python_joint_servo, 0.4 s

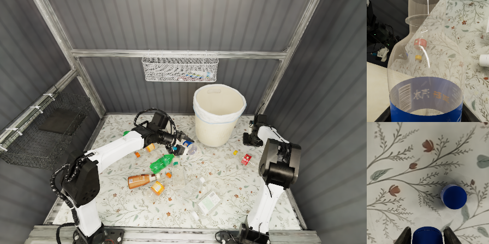R joints -17 122 91 -37 0 -5, 472 -439 44, 35 -10 -93, -19 -98 3, 29. L joints -34 110 89 -25 50 88, 333 -74 206, -6 -88 -47, -63 40 -67, 56. Camera -62 -59 809, 68 2 -74, 2 -100 -1
right.servo_j([-0.288, 2.135, 1.590, -0.650, 0.002, -0.093])
right.gripper.move(0.029)
left.servo_j([-0.593, 1.918, 1.557, -0.440, 0.868, 1.528])
left.gripper.move(0.056)

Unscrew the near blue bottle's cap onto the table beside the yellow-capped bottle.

right.servo_j([-0.282, 2.163, 1.555, -0.634, 0.000, -0.093])
right.gripper.move(0.000)
left.gripper.move(0.016)
